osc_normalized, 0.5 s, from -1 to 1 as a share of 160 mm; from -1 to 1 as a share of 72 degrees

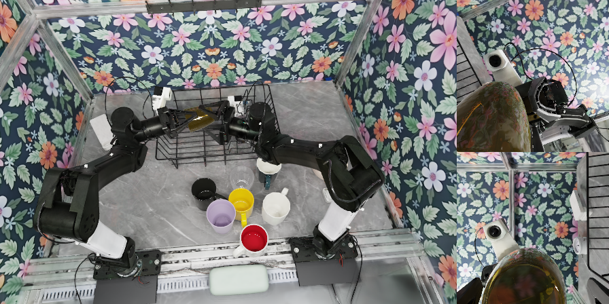R 361 35 258, 42 91 -2, -1 -2 -100, 95. L 343 67 295, 23 -97 8, -37 -1 93, 6. Camera -162 -8 885, 53 -3 -85, -8 -100 -2

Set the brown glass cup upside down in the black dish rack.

[0.001, -0.001, 0.002, 0.000, 0.000, 0.000, -1.00, 0.001, 0.000, -0.003, 0.001, 0.003, 0.000, 1.00]
